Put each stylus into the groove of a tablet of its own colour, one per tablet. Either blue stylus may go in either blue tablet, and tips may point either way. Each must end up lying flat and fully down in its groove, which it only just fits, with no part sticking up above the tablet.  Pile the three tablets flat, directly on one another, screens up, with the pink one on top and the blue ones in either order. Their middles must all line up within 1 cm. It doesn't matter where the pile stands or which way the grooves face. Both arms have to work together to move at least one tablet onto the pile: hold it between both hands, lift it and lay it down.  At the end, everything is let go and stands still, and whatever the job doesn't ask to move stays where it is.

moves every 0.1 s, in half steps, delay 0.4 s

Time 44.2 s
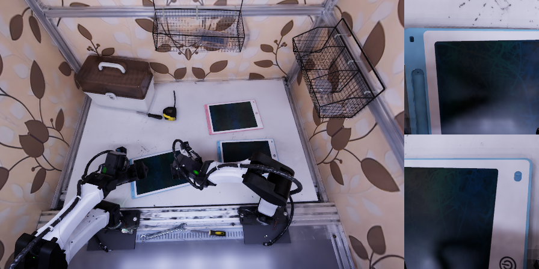C562 R476728333461578548591524535092 L427726323521588542594470517091

hold
hold
hold
hold
R496508491494498499500 L507504495498500497500
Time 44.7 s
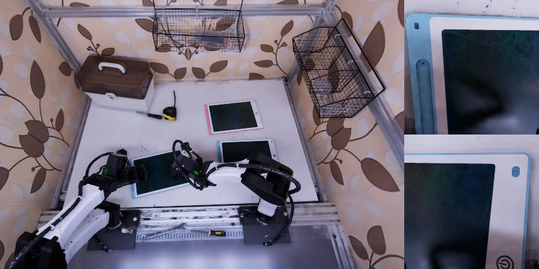C562 R476730332462579548591523534092 L426729321519590540594472518091

R490514482492496498500 L512506492497500495500
R474504479491494504500 L522502497499502491500
R457496476491490511500 L531494506501506487500
R424472467491482526500 L550476516507512478500
R398448461490474538500 L566462525513516469500
R398450461490476538500 L565462523513516469500
R401450462490476538500 L562462523513516469500
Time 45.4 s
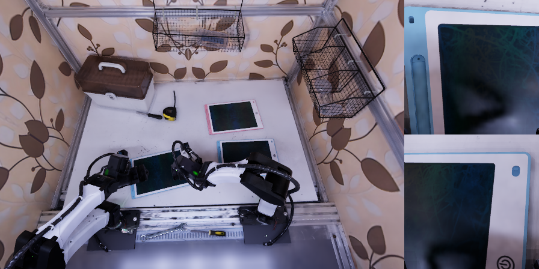C562 R476730332462579549591522534092 L427729320520590539594471519091

R401450462490476538500 L562462523512516468500
R401450462488476540500 L562462523512516468500
R401450462488476540500 L562462523512516468500
R401450462488476540500 L562462523512516468500
R401450462488476540500 L562462523512516468500
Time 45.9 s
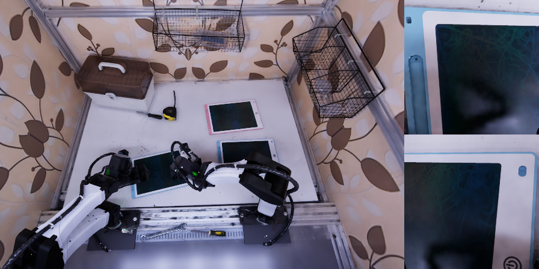C562 R475730332462579549591523534092 L427729321519590539594472518092

R401450462488476540500 L562462523512516468500
R397432467492476542500 L564450529516516467500
R393414472497476546500 L567436534518518466500
R391392473498476547500 L565420535521518466500
R390372474500476549500 L565404535522520465500
R391360473500476549500 L564394533522520465500
R393350474501478550500 L562388533521520464500
R396344477501476550500 L564390533519516465500
R402344478501476550500 L567390534519514465500
R419352478501476550500 L585392539521512464500
R434360482500474549500 L601394545523510462500
